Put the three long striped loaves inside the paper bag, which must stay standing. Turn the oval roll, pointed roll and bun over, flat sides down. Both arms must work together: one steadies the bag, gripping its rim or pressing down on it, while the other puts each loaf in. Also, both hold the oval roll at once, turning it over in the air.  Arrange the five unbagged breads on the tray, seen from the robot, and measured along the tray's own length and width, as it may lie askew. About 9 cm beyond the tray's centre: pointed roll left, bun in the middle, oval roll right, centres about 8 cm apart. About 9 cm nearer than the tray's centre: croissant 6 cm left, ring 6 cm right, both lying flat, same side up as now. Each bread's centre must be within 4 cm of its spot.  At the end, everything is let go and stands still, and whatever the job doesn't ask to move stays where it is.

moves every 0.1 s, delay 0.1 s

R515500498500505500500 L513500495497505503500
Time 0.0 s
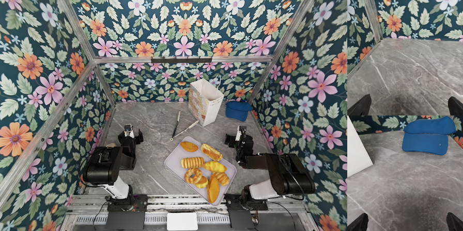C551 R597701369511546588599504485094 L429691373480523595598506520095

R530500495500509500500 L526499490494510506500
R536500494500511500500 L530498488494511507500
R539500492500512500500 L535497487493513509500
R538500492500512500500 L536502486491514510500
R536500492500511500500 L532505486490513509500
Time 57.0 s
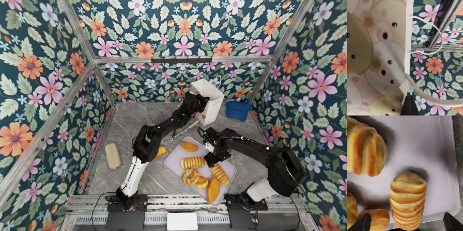C551 R558702323504599490588501548087 L551651407574509567506400506000

L501505501
R501515500501501501500 L500505501
R502530499502502501500 L500505501
R502542500504502501500 L500505501
R498537506505502502500 L500505501
R493529512506502504500 L501505501
R490515515507501505495 L501505501
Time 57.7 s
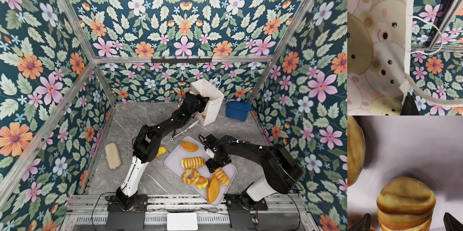C551 R561715319506599487588500547087 L551651407574509567506400506000

R491507513506501504495 L500505501
R493501510505501503494 L500505501
R495500507503501502494 L500505501
R497500505502501502494 L501505501
R497500505502501502494 L501505500
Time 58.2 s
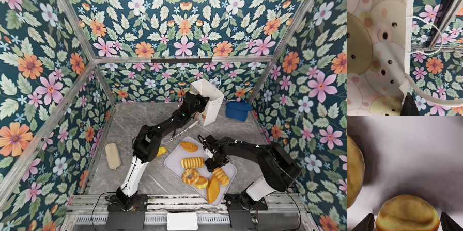C551 R560717321504599491589501546077 L551651407574509567506400506000

R498500504502501501494 L500505501
R498500503501501501494 L500505501
R499499501500500500494 L500505501
R500499500500500500494 L500505501
R500499500500500500494 L500505501
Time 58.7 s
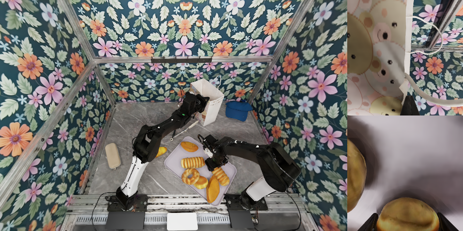C551 R559717322503600492589501546067 L551651407574509567506400506000

R500499500500500500494 L500505501
R500499500500500500494 L501505500
R500499500500500500494 L501505500
R500500501500500500494 L500505501
R500500501500500500494 L500505501
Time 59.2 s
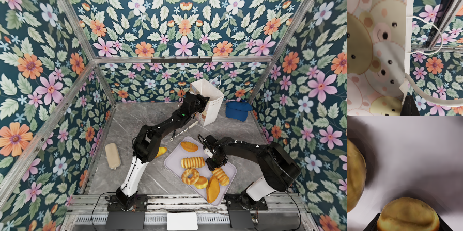C551 R559717322503600492589501546057 L551651407574509567506400506000

R499500501500500500494 L500505501
R499500501500500500494 L501505500
R499500501500500500494 L500505501
R499500501500500500495 L501505500
R499500501500500500495 L500505501
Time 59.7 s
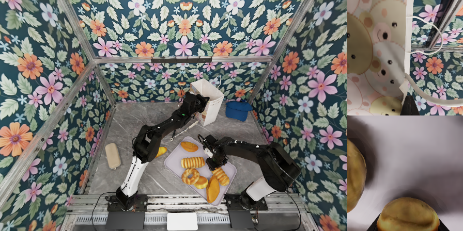C551 R559717322503600492589501546053 L551651407574509567506400506000

R499475502501500501507 L500505501
R499451502 L500505501
R499454502 L500505501
R502469497 L500505501
R507490489496499498500 L501505500
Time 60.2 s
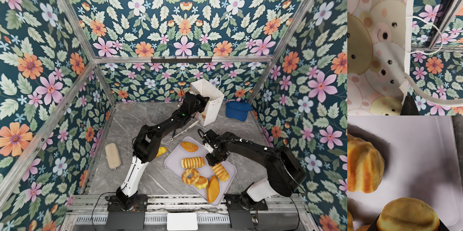C551 R557705326500600497589501546053 L551651407574509567506400506000

R508499488495499497500 L501505500
R505499492497499498500 L500505501
R503499495 L500505501
R502499497 L500505500
R501499498 L500505501
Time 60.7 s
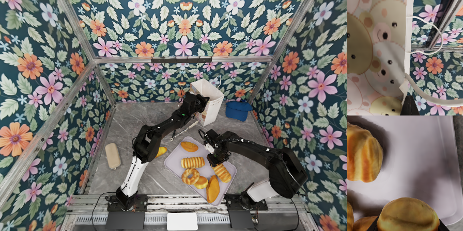C551 R559705323503600493589501546053 L551651407574509567506400506000

L501505500
L500505501
L500505501
L501505500
L500505500
R502483515508500505500 L500505500
R505467529514499509500 L501505500
R506452541521498513500 L500505500
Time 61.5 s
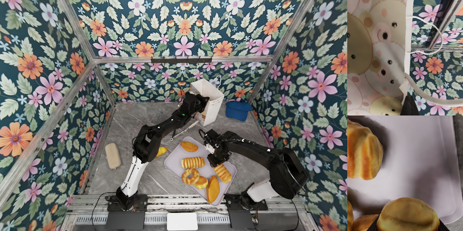C551 R560702325500600496589501546053 L551651407574509567506400506000

R504445548523497514500 L500505501
R502446547523496514500 L501505500
R501448547523495513500 L500505501
R500448547524494514500 L500505501
R499445550526494515500 L501505500
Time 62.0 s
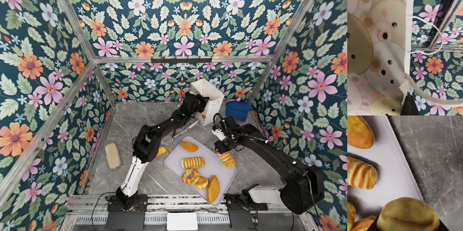C551 R565683341485596523589502546053 L551651407573509567506400506000

R497441553527494516500 L500505500
R496438555528494517500 L500505501
R495436556530494517500 L500505501
R495435556530494517500 L501505500
R495434556531493517500 L500505500
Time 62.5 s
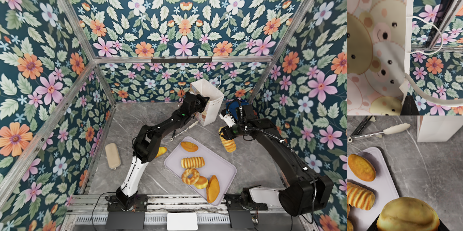C551 R568665357470583547588505548053 L551651407573509567506400506000

R496431558532493517500 L501505500
R496431559532493517500 L500505500
R496430559532493517500 L500505501
R496427558533494517500 L500505501
R494440543526494513500 L500505501
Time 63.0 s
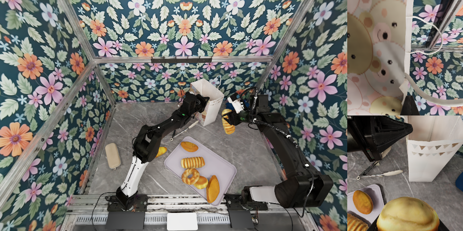C551 R570647375455560566585506552053 L551651407573509567506400506000

R495438542527495513500 L501505500
R497433544528495514500 L500505500
R501426551531496516500 L500505500
R500438539526497513500 L501505500
R497436540527496513500 L501505500
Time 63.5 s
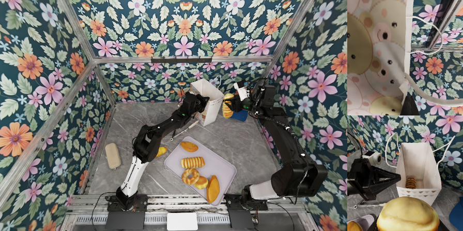C551 R572632390447537577584506555053 L551651407573509567506400506000

R495432544528496513500 L500505501
R490437551525496511500 L500505501
R486449548521497509500 L501505500
R483459539517498507500 L501505500
R482465530514498505500 L500505500
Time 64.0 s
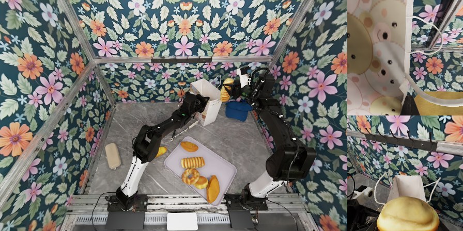C551 R570621407443519580582505557053 L551651407573509567506400506000

R486469520513499504500 L500505501
R489471517511500503500 L501505500
R491474516510501502500 L501505500
R490475518510500502500 L500505501
R490480517509500502500 L500505500
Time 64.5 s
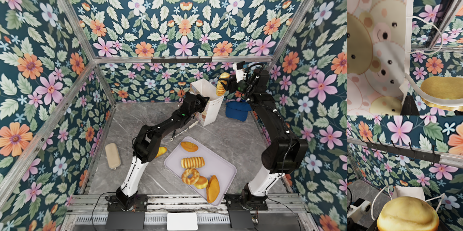C551 R565618412442514580581504559053 L551651407573509567506400506000

R491483515507500502500 L501505500
R492483514507501502500 L500505501
R491482513507501502500 L500505501
R491483512507500502500 L500505500
R492484511507500503500 L500505501
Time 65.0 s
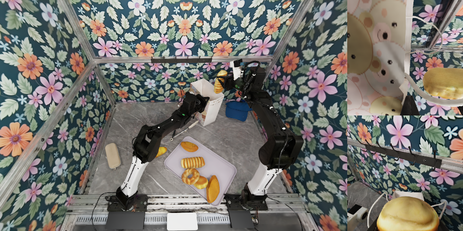C551 R563617416442514580581503559053 L551651407573509567506400506000

R495486509506500503500 L500505501
R496485507506500503500 L500505500
R496483506507500502500 L501505500
R496482506507500502500 L500505501
R496483505507500502500 L500505501
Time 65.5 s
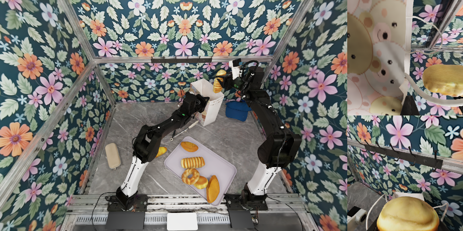C551 R563617417441513580581503559053 L551651407573509567506400506000

R497485504506500502500 L501505500
R498488503506500502500 L500505501
R499490502505501501500 L500505500
R500492501504501500500 L500505500
R500496501 L501505500
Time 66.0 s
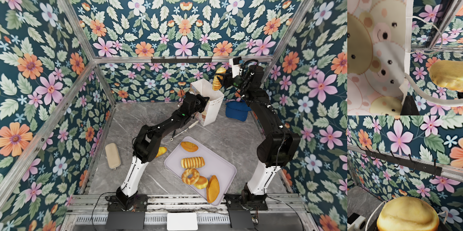C551 R562614419442508581581502558053 L551651407573509567506400506000

L500505501
L500505500
L500505500
L501505500
R500515500 L501506500
R500530499500499500500 L500507501
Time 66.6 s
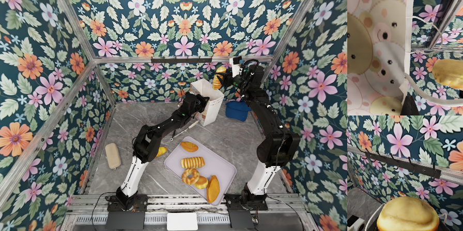C551 R562613419442507581581501558053 L551651407573509567506400506000

R500538499 L500507500
R500542497 L500507500
R501531494503499501500 L500507500
R500522493505499501500 L500507501
R500519492505499501500 L500507501
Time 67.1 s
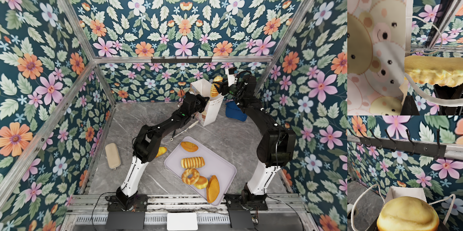C551 R562634420442511581581504558053 L551651407574508567506400506000

R500513493506499501500 L500507501
R500509493505499501500 L500507501
R500510493503499501500 L500507501
R500511494 L500507501
R500513494 L500507501
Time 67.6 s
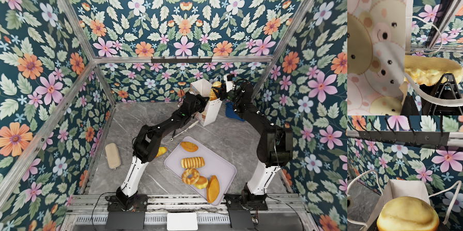C551 R562639420442507581581501558053 L551651407574508567506400506000

R500515495 L500507501
R500515495 L500507501
R500515496 L501507500
R500518496 L500507501
R500519497 L500507501
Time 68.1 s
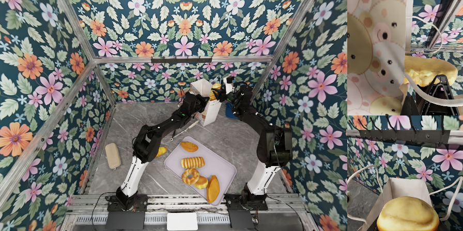C551 R562641419442505581581500558053 L551651407574508567506400506000

R500520497497499500500 L500507501
R500518497497499500520 L500507501
R500516497497499500520 L500507501
R500515497497499500512 L500507501
R500516497496499500500 L500507501
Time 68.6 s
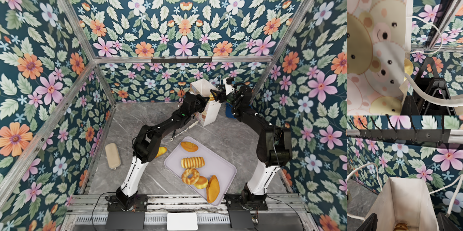C551 R562642419442504581581499558072 L551651407574508567506400506000

R500517497496499500500 L500507501
R500515497496499500500 L500507501
R500509498497499500500 L500507501
R501504499 L500507501
R501502500 L500507501
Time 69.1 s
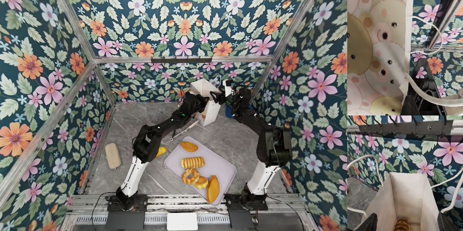C551 R562645418441506581581500559072 L551651407574508567506400506000

R501502500 L500507501
R501502500 L500507501
R501502500 L501507500
R501502500 L500507501
L500507501
L500507501
L500507501
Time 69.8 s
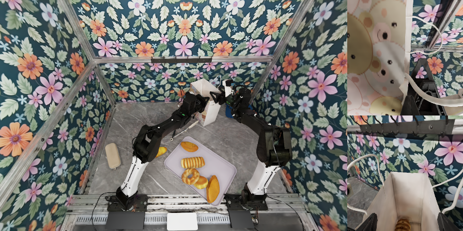C551 R561646418441507580581501559072 L551651407574508567506400506000

L500507501
L500507501
L500507501
L500507501
R508495489 L500507501
R516490477 L500507501
R517488472 L500507501
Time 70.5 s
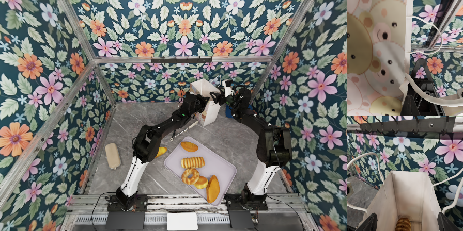C551 R563647416441508580581502559072 L551652407574509567506400506000

R521480466 L500506500
R520473463503499500500 L500506500
R517471465504499500500 L500507500
R513479462504497499500 L500507500
R509491459503494499500 L500507500
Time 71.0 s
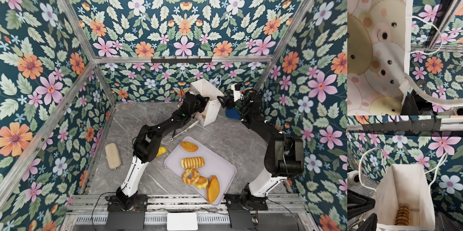C551 R572643405442508581581503558072 L551651407574508567506400505000

R507501458502493498500 L500507500
R499507460502490497500 L500507500
R490510462503486495500 L500507500
R484514462504483494500 L500507500
R487507472505487494500 L500507500
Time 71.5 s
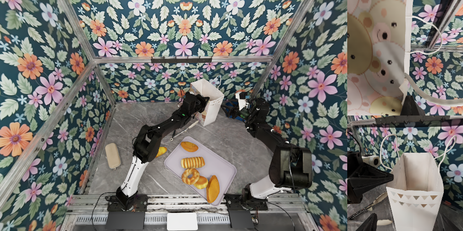C551 R572651391433513573574505567072 L551651407574508567506400505000

R488508472505487494505 L500507501
R487510470505486494506 L500507500
R485518464504484494500 L500507500
R488512472503488495500 L500507500
R488513471503487495500 L500507500
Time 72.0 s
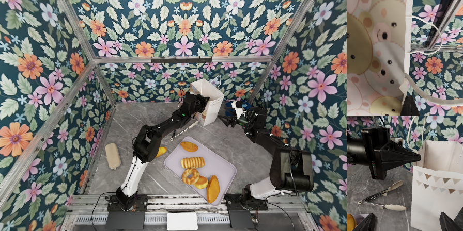C551 R567660381423517561563503578077 L551651407574508567506400505000

R488514469503486494500 L500507500
R485521463502484494500 L500507500
R484526461501483494500 L500507501
R483528460501482494500 L500507501
R483528459501482495500 L500507500
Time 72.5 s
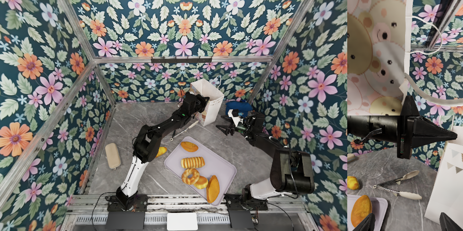C551 R564670371416522549550500587077 L551651407574508567506400505000

R483529458501481495507 L500507500
R481530457500481495507 L500507500
R480531457499480496500 L500507500
R480534456498480496500 L500507500
R481536455496480497500 L500507500
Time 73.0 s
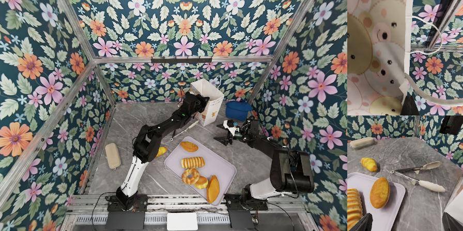C551 R558681359410530532532496595084 L551651407574508567506400505000

R481535454496480497500 L500507500
R486523464497485499500 L500507500
R486521464497485499505 L500507500
R485522463497485499505 L500507500
R484526460496484498500 L500507500
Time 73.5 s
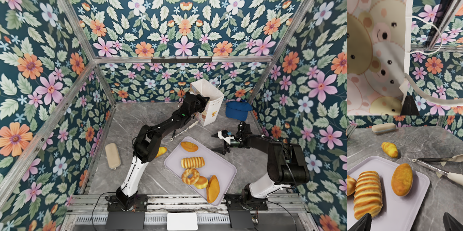C551 R553692348408535514514496599088 L551651407574508567506400505000

R487522466496487499500 L500507500
R490519469496489498500 L500507500
R492517473496491498500 L500507500
R492517473496491498500 L500507500
R493516475495492498500 L500507500
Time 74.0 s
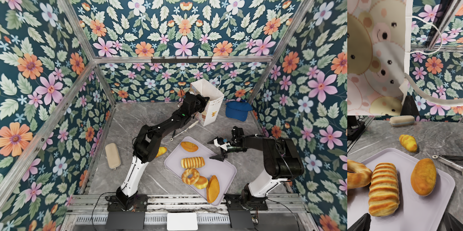C551 R550699340408538502500496600088 L551651407574508567506400505000

R494513478495493499500 L500507501
R495510480495494499500 L500507500
R496509481495495499500 L500507500
R496508480494495499500 L500507500
R496508480494495499500 L500507500
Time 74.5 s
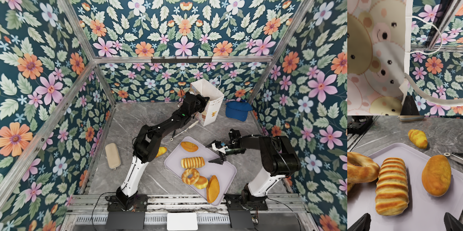C551 R548703336408540496494496600088 L551651407574508567506400505000

R496508481494495499500 L500507500
R496507482494496499500 L500507500
R497504484494497500500 L500507500
R498503486494498500500 L500507500
R499502488494499500500 L500507500
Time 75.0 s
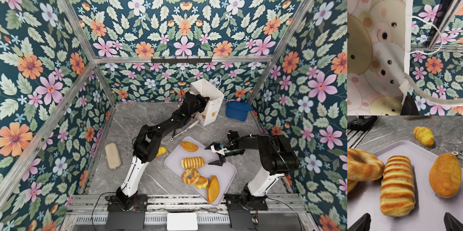C551 R547705334409541494491496600088 L551651407574508567506400505000

R499501488494499500500 L500507500
R499501488494499500500 L500507500
R499501490495499500500 L500507500
R499500493496499500500 L500507500
R499500496 L500507500
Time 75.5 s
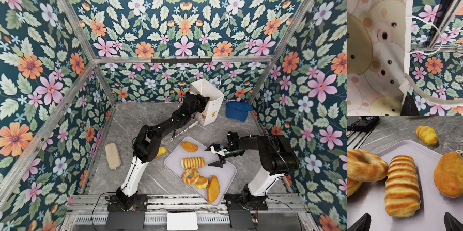C551 R547705332409541491491500600088 L551651407574508567506400505000

R500500498 L500507501
R500500499 L500507500
L500507500
L500507500
L500507500
